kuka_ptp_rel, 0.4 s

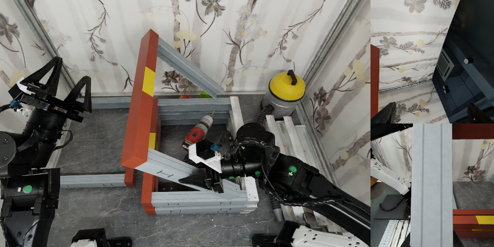R joints 50 62 62 -20 -38 -13, 133 21 356, -2 96 -27, 100 1 -1, 34. L joints 4 48 64 12 24 -106, 272 248 560, 83 -37 41, -36 20 91, 84. Camera -81 20 876, 57 -1 -82, -2 -100 -1

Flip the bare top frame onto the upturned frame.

R: PTP_REL {A1 -4.11, A2 -1.78, A3 -8.69, A4 23.32, A5 -8.42, A6 8.64}
R: GRIP(0.0)
L: PTP_REL {A1 -18.38, A2 0.73, A3 0.87, A4 -0.30, A5 -0.58, A6 0.15}
L: GRIP(84.2)
